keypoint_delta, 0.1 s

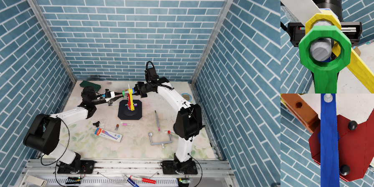R -45 619 535, -78 60 17, 24 54 -81, 13. L -107 589 494, 96 -1 26, 23 54 -81, 13. Camera 861, 1 76 65, 100 -1 0

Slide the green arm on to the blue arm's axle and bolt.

R500500500503507489497493511 L501497501496493512502507490
